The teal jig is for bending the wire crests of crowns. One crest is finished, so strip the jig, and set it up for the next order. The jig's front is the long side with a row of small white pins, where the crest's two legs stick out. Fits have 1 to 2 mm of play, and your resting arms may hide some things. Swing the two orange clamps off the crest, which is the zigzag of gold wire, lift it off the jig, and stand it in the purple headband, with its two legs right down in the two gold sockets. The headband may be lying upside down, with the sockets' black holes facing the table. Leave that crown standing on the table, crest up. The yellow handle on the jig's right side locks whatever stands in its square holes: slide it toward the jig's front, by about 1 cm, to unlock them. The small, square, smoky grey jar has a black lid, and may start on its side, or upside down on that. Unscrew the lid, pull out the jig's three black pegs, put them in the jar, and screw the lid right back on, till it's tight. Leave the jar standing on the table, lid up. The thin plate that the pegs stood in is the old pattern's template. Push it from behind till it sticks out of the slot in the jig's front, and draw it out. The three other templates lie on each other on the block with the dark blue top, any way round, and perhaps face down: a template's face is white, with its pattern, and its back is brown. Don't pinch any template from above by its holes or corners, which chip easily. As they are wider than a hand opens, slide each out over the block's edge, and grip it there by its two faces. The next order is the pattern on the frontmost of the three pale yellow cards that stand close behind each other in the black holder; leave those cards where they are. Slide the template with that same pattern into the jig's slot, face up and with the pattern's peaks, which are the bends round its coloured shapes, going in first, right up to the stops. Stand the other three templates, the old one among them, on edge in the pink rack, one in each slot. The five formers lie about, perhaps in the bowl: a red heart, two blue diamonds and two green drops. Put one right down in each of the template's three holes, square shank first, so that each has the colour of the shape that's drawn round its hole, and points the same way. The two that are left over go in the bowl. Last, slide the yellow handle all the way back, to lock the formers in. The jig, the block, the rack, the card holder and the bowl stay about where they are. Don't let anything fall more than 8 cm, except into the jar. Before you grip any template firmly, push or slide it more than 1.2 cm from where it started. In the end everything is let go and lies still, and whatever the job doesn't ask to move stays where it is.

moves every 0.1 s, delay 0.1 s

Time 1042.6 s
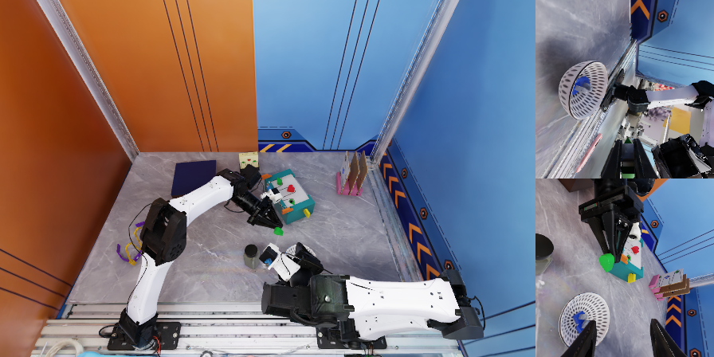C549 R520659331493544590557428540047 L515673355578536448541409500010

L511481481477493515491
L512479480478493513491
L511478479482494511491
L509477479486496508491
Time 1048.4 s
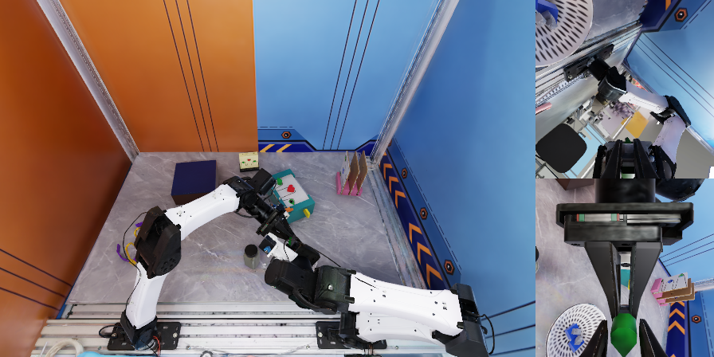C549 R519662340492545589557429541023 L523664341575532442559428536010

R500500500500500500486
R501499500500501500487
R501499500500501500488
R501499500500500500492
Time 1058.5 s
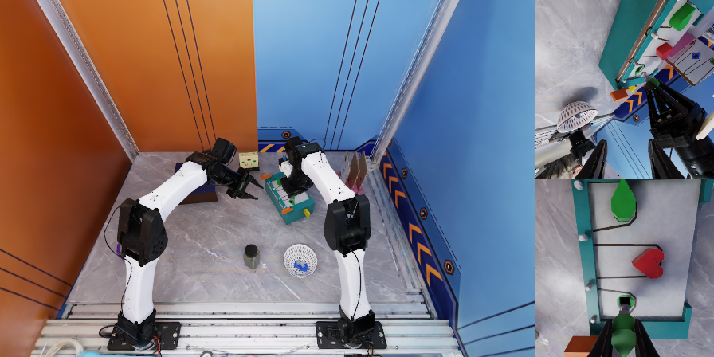C549 R525686398491599513589502545019 L496670388577564499547445569037

R501503499
hold
hold
hold
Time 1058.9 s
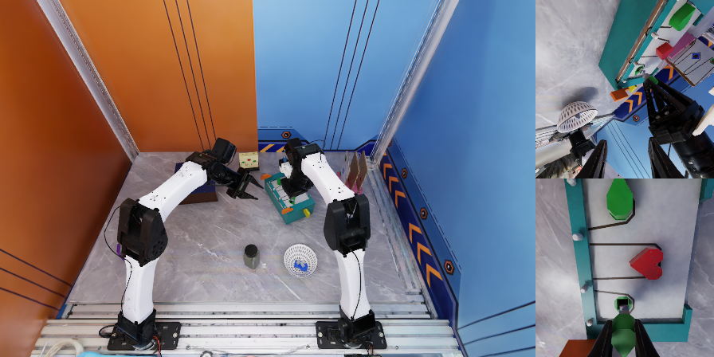C549 R525687398492599513589502545019 L496670388577564499547445569037

R500498499
R500498499
R500498499
R499497500
R499497500
R499498500
R499499501501499501490
R499501501
R499502501
R499502501
R499501501
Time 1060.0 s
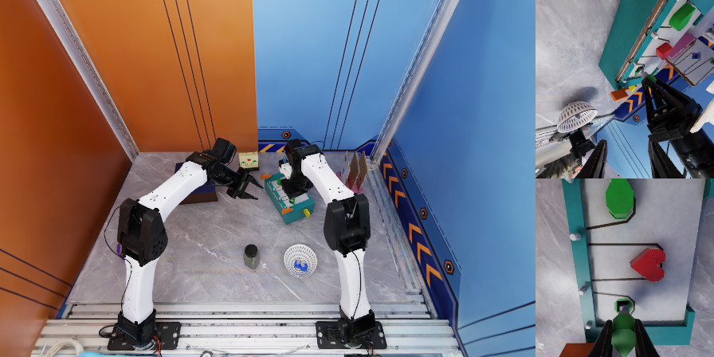C549 R525689398492599512589502545019 L496670388577564499547444569037

R499501501
R500501501
R499500501
R499500502502500501490
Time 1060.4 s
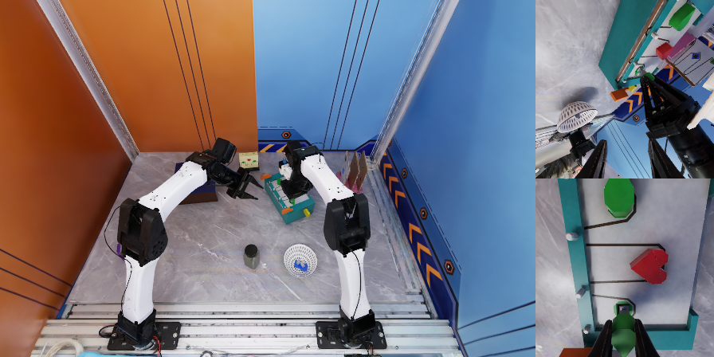C549 R525690398492599512589502545019 L496670388577564499547444569037

R499501502
R499501502
R500503502
R500503503503500501490
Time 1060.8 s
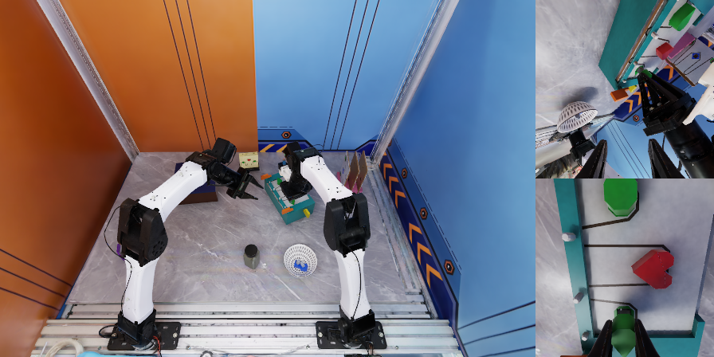C549 R525693398492599512589502545019 L496670388577564499547444569037

R500501503503500501490
R500500502
R500499501502500500490
R500501501
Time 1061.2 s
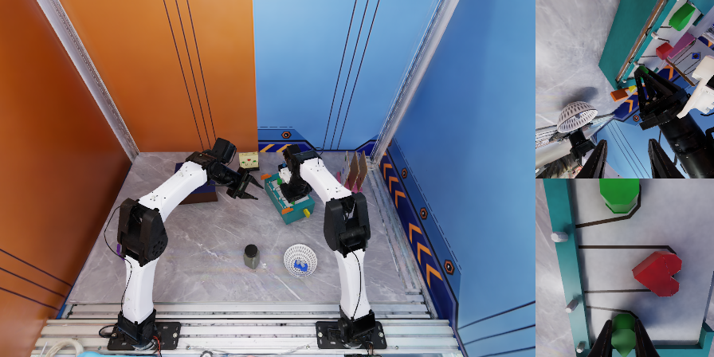C549 R525695398492599513589502545019 L496670388577564499547444569037

R500504500
R500505500
R500504500
R500504500
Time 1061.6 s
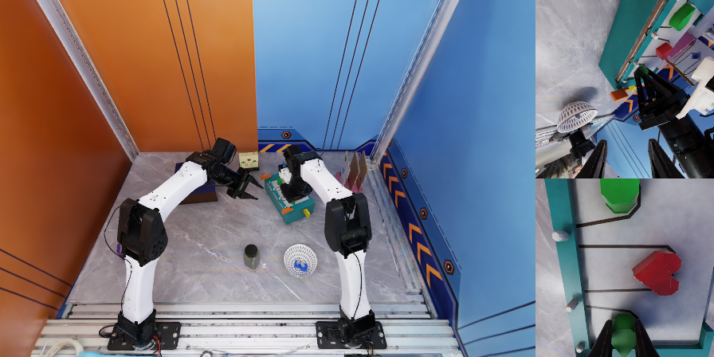C549 R525695398491599514589502545019 L496670388577564499547444569037

R500504500
R500504500
R500504500
R500504500
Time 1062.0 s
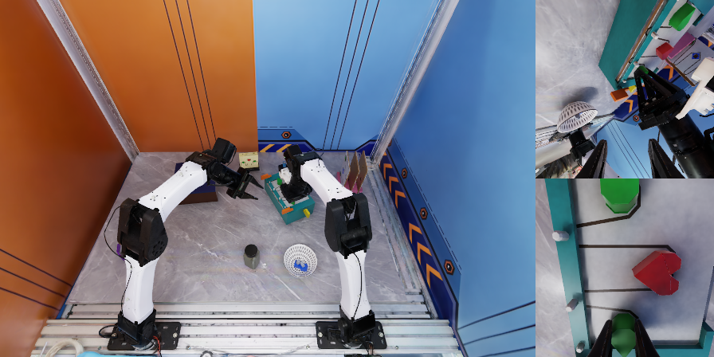C549 R525695398491599514589502545019 L496670388577564499547444569037

R500504500
R500504500
R499504500
R500504500
R500504500
R500504500
R500504500
R502505493495499499514
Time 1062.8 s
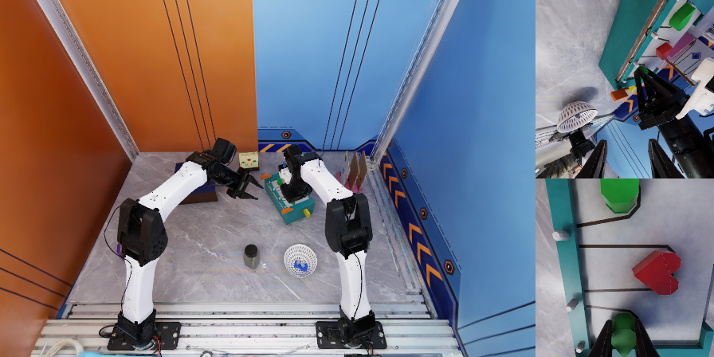C549 R525695398491599514589501545020 L496670388577564499547444569037

R505506485492499498512
R506492485493500498509
R507477487494500498500
R506465496499503499500
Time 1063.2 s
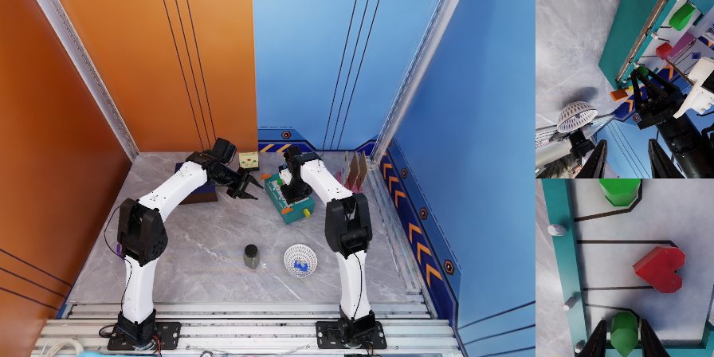C549 R526695396492599510589502545030 L496670388577564499547444569037

R504456506504505501500
R509459500507509501500
R514463488507512501500
R520475473505513501500
